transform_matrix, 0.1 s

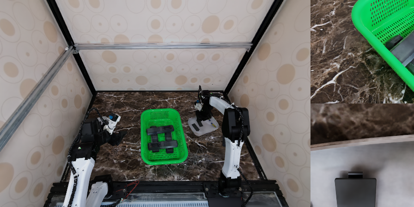R 427 -277 39, 3 0 -100, 26 -96 0, 40. L 247 244 225, 69 -45 -57, -55 -83 -1, 74. Camera -129 65 881, 65 -1 -76, -1 -100 1
right matrix: 0.964 0.265 0.028 0.427 0.265 -0.964 0.004 -0.277 0.028 0.004 -1.000 0.039; gripper: 0.040
left matrix: 0.468 -0.554 0.688 0.247 -0.322 -0.832 -0.451 0.244 0.823 -0.011 -0.568 0.225; gripper: 0.074

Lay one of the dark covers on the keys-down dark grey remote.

right matrix: 0.965 0.262 0.006 0.423 0.262 -0.965 0.002 -0.278 0.006 -0.001 -1.000 0.023
left matrix: 0.468 -0.554 0.689 0.247 -0.322 -0.832 -0.451 0.244 0.823 -0.011 -0.568 0.225
